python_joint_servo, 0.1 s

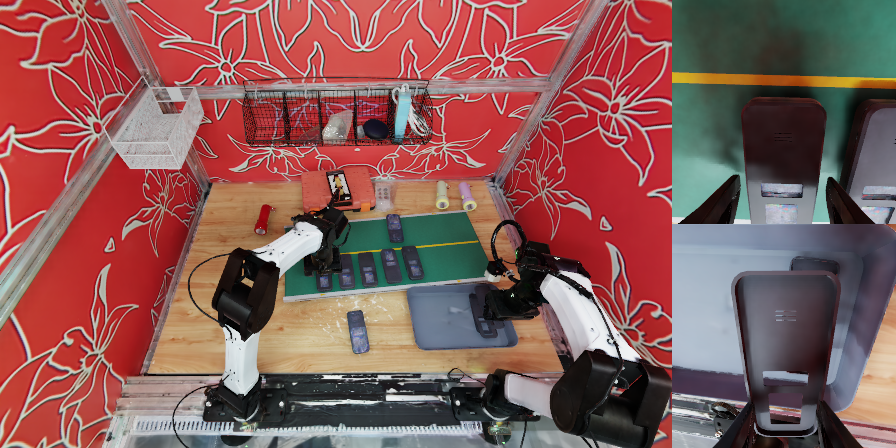R joints -13 73 53 -71 -6 -18, 187 -331 97, 2 12 -99, 7 -99 -12, 46. L joints -30 115 87 -58 -3 -35, 344 118 50, 7 1 -100, 11 -99 0, 61. Camera -99 63 864, 61 2 -79, 0 -100 -2
right.servo_j([-0.229, 1.273, 0.918, -1.244, -0.097, -0.309])
right.gripper.move(0.046)
left.servo_j([-0.518, 2.009, 1.518, -1.017, -0.053, -0.613])
left.gripper.move(0.061)

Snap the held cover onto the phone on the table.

right.servo_j([-0.216, 1.325, 0.953, -1.311, -0.310, -0.301])
right.gripper.move(0.001)
left.servo_j([-0.519, 1.992, 1.566, -1.079, -0.057, -0.616])
left.gripper.move(0.062)
